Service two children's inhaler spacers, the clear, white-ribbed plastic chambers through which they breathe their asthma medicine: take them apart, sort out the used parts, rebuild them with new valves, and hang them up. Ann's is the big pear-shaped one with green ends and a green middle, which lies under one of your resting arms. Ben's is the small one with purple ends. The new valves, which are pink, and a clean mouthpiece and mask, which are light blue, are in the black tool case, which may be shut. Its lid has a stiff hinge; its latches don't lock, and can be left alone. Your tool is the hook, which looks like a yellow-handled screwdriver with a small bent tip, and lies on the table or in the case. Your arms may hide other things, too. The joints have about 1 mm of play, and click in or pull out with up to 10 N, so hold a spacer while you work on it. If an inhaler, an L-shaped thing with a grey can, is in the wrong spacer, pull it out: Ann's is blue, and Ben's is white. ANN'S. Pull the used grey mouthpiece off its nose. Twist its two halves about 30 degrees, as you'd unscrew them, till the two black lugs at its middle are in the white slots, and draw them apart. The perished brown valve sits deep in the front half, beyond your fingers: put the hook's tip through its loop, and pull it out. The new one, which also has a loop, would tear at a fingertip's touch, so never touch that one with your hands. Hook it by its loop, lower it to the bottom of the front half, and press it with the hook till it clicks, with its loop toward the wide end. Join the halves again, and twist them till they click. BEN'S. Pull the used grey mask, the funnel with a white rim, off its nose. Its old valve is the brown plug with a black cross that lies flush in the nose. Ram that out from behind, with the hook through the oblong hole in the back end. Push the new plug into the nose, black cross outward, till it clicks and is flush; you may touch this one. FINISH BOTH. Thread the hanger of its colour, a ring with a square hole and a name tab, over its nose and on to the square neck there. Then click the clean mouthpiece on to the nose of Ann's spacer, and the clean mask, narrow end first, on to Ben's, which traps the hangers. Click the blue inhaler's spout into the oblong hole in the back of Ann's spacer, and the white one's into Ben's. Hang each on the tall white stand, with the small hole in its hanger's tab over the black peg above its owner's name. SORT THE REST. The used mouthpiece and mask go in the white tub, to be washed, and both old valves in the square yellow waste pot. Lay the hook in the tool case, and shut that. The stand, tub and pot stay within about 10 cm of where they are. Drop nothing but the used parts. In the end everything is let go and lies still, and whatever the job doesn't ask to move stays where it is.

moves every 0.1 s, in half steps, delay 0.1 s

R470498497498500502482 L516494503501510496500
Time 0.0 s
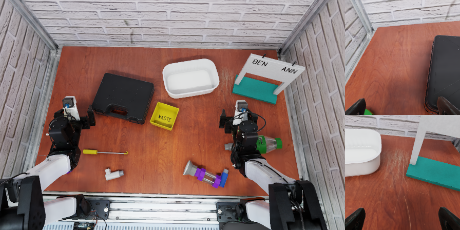C570 R568706333507542591599490497089 L407703333485540590599511511089

R440498493495498505482 L531486508499518494500
R420496492495500507490 L541482509499524492500
R421484498497502508485 L550480515500530490500
R428474505501506506485 L556478518502532490500
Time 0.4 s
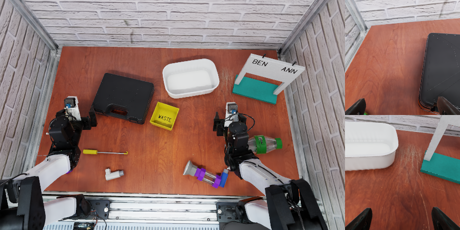C570 R555709331501546589600492503065 L411704333494542590600507504089

R428472505501508506492 L562482519502534488500
R455478504501508504500 L548486515501528492500
R455486504499508504487 L548494515501526492500
R447492503497508504487 L550504517499526494500
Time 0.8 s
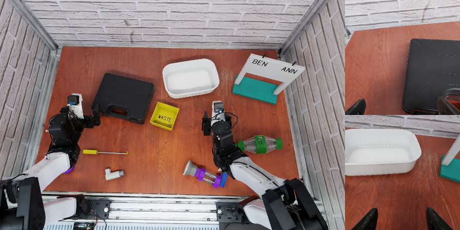C570 R544705331498545589600494505055 L416702334506542591600502492089

R426488503497506504493 L555508520497528493500
R444488504497506504500 L544498518501524494500
R450490505500508502488 L528490513505516497500
R444494504498508502488 L517488509504510499500
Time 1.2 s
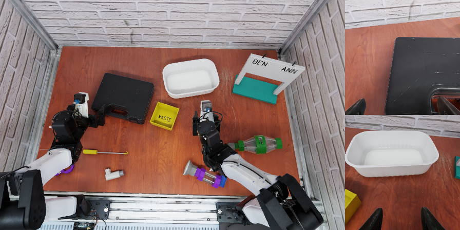C570 R533704331497546588600496506041 L422704336517543588598498482089

R424492503498504502494 L511488508504506501500
R442490504 L508488510504506501500
R448490505500506502488 L508488510504506501500
R442492504500506500488 L507490507
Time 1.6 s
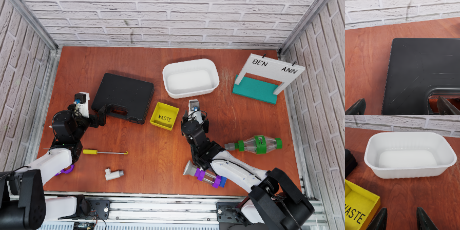C570 R521703331494547588600497508030 L423703336519543588598498480089

R420492502498502500494 L503496505
R441492502
R445492502500506500489
R442496504500506500489
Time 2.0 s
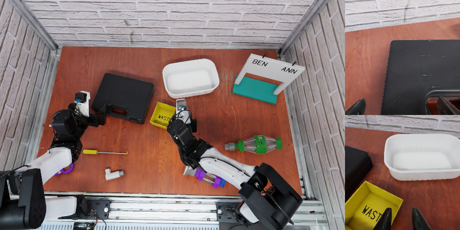C570 R509702331492548587599498510019 L424703337520543588598498478089

R422496502500504500493 L500496502
R443496502
R445494502500504498493
R440496504500504498493
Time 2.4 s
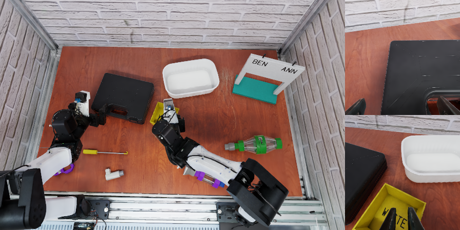C570 R498702330490548587599499512009 L424703337520542588598498478089

R422496504
R441498500
R445502500500504498496
R443504502502504498500
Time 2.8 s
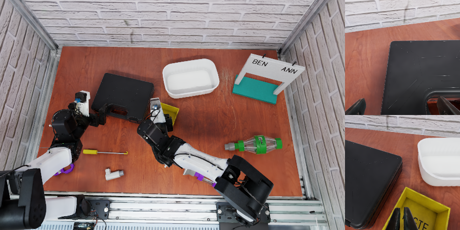C570 R486701330488548587599499514000 L424703337520542588598498478089

R422502504
R439502499
R441504500502504500500
R441504502502504500500
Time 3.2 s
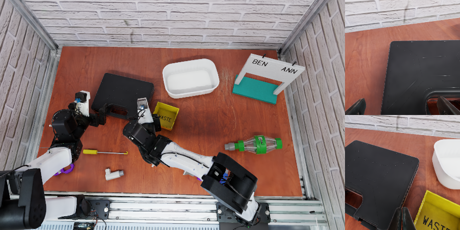C570 R474702330486547587599500516000 L424703337520542588598498478089

R424506505502502500500
R441508500
R442514496502502498500
R441518498502502498500
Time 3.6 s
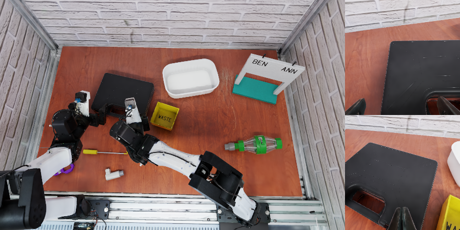C570 R462702331483547587598502518000 L424703337520542588598498478089

R433520500
R443520498502502498500
R458522497
R468522498503502496500
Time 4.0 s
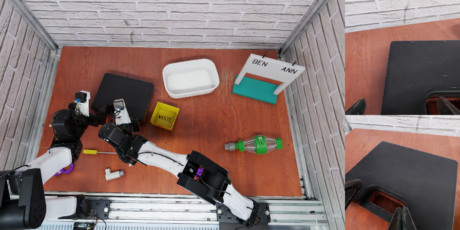C570 R452705331481546587598503520000 L424703337520542588598498478089

R473522501
R476520500
R480516498
R482514499502502498500
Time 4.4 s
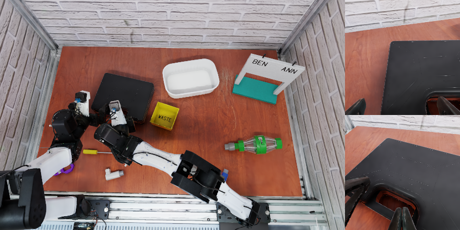C570 R448708331480546587598503521000 L424703337520542588598499478089

R484514497
R484514499
R480514498
R484510497
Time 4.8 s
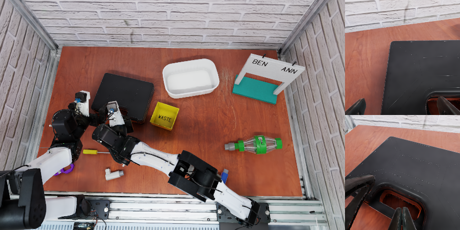C570 R446709331480546587598503521000 L424703337520542588598499478089

R491508496
R496508497
R498506500
R498506500
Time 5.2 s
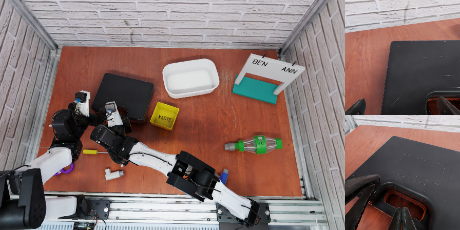C570 R444710331479546587598503521000 L424703337520542588598499478089

R498506500
R500508498
R500506498
hold
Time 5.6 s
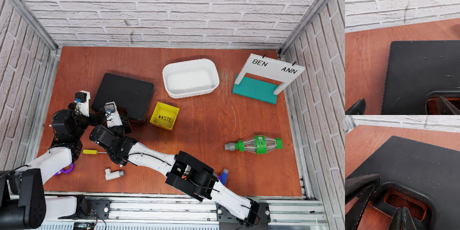C570 R444711331481545587598502520000 L424703337520542588598499478089

hold
hold
hold
hold
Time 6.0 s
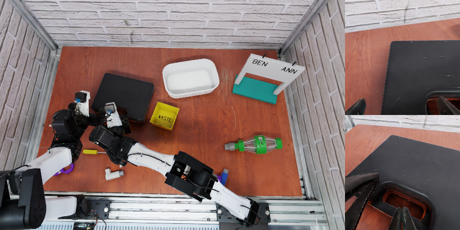C570 R444711331482545587598502519000 L424703337520542588598499478089

R509516516 L501516504504500501500
R517530531500502498500 L503532509508500501500
R517530531 L501534506508500501500
R516536525 L501546494500500500500
R513528521 L500540488
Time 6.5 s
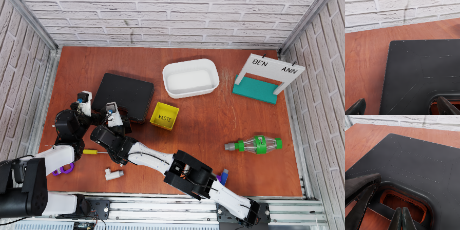C570 R445714333483545588598501518000 L424707339520540589598499478089

R508522514 L500544488496500499500
R506524509 L501550484494500501500
R508528510 L499544484492500501500
R509528508 L499536486494500501500
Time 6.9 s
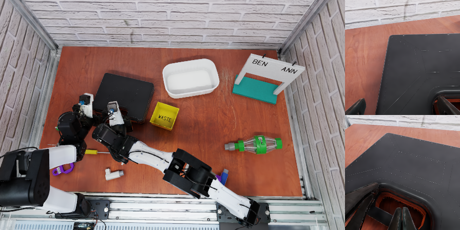C570 R445714334483544588598502518000 L424711338520540589598499478089

R511532508 L501528486
R509534508 L501524486
R509536506 L499524484
R509540506 L499524484494500501500
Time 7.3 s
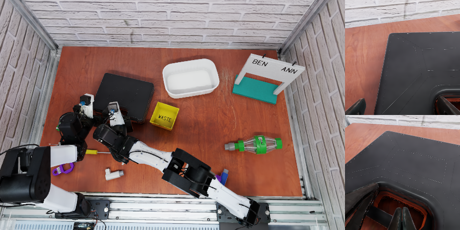C570 R445716334483544588598502518000 L424712339520540590598499478089

R509534506 L499526484494500501500
R509528506 L501526484492500501500
R511528504497498495500 L501522486494500501500
R511528504497498495500 L499512492
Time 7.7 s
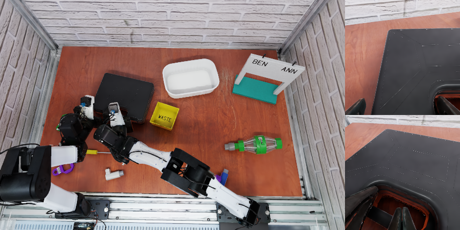C570 R445717334483543589598503518000 L424713337520541589598499478089

R511528504497498495500 L499508496
R513528504497498493500
R511528504495498493500
R512528502495498493500
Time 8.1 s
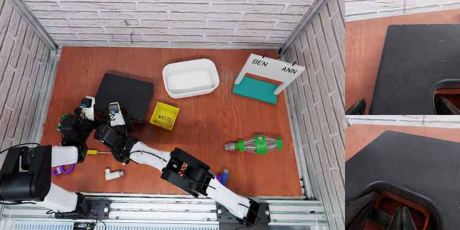C570 R445717335482542589598504518000 L424715337520542588598499478089

R510528500493498493500
R509526497495498493500
R509526496494498491500
R509526496494498491500
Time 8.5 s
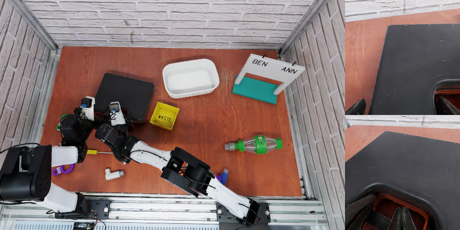C570 R445718336482542589598504518000 L424715337520542588598499478089

R509524496494498491500
R509522496495498493500
R509522496495498493500
R509522496495498493500
R509522496495498493500
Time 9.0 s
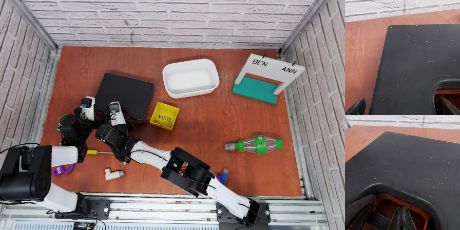C570 R445717336482541589598504518000 L424715337520542588598499478089

R509522496493500493500
R509522496493500493500
R509522496494500491500
R509522496494498491500
R509522496494498491500
R509522496493500493500
R509522496493500493500 L500500500500500500495
R509522496493500493500 L500500500500500500495
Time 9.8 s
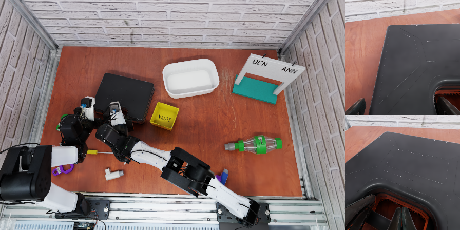C570 R445717336482541589598505518000 L424715337520542588598499478087

R509522496494500491500 L500500500500500500492
R509522496494500491500 L500500500500500500492
R509522496494498491500 L500500500500500500492
R509522496493500493500 L500500500500500500492
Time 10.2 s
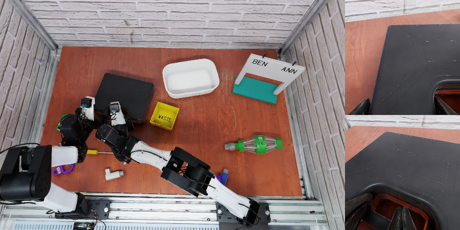C570 R445717336482541589598505518000 L424715337520542588598499478076

R509522496493500493500 L500500500500500500492
R509522496493500493500 L500500500500500500492
R509522496494498491500 L500500500500500500492
R509522496494498491500 L500500500500500500495
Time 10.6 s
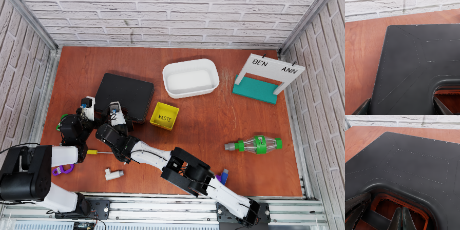C570 R445717336482541589598505518000 L424715337520542588598499478071

R509522496493500493500 L500500500500500500506
R509522496493500493500 L501500494484500501500
R509522496493500493500 L502502486467498504500
R509522496494498491500 L504482491452498508500
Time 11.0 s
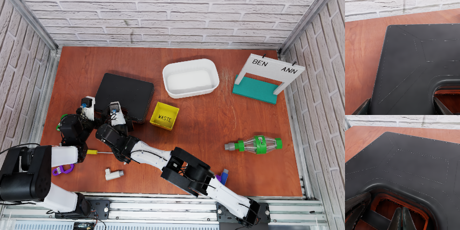C570 R445717336482541589598505518000 L424715337520544588598499478071

R509522496494498491500 L501464492441498510500
R509522496493500493500 L505458495435500511500
R506522491494498491500 L503454492433498512500
R504522487494498491500 L501454492432498514500
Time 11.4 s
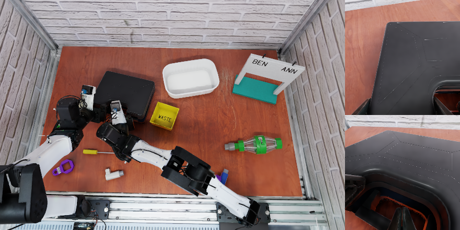C570 R446717337482541589598505517000 L425707340519563575597498477071

R503522484494498491500 L501452492432496514500
R502522486494498491500 L502450511447496513500
R502522486494498491500 L501446527461496511500
R502522486494498491500 L499466518476496508500
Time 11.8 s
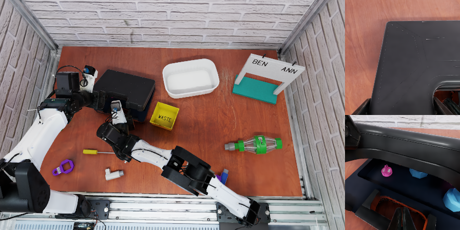C570 R446717337482541589598505517000 L427695346513584553597499478071

R502522486496498491500 L497480508487496504500
R502522486495498493500 L496490501
R502522486495498493500 L494492499
R502522486495498493500 L494492499
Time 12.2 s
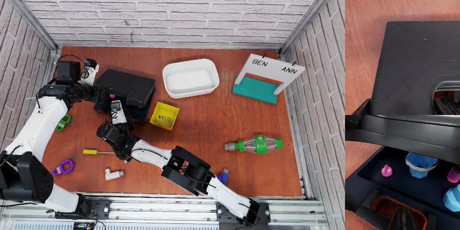C570 R446717337482541589598505517000 L427694347512586549597499477071

R504522489495498493500 L494492499
R504522489495498493500 L496492499
R504522489495498493500 L496494499
R506522489495498493500 L496494497
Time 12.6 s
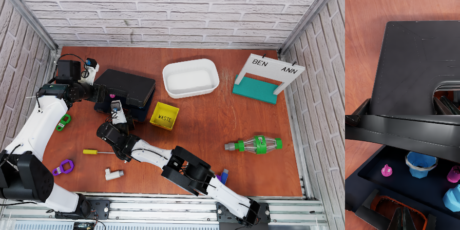C570 R446717337482541589598505517000 L427694347512587549597499477071

R506522489495498493500 L496494497
R506522489495498493500 L496494497
R504522489495498493500 L496494497
R504522489495498493500 L496496499
